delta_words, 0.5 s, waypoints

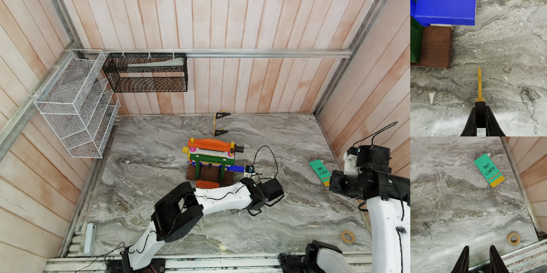R 438 656 330, 15 88 45, 95 0 -32, 24. L 166 837 376, 4 87 50, 100 0 -8, 10. Camera 887, 0 78 63, 100 0 0

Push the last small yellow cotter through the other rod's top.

R right 0 tipaway 0 open 1 L left 12 down 8 near 29 tipnear 4 cw 5 tipleft 5 close 10
